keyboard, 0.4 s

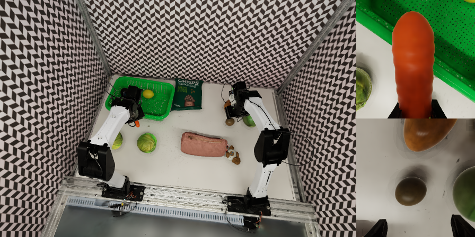R 327 871 537, 9 97 22, 98 -12 15, 66. L -210 830 496, -11 93 36, 91 -5 42, 26. Camera 978, 2 86 51, 100 -2 0

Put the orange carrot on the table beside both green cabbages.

L> a11 f5 s44 k1 e7 x26
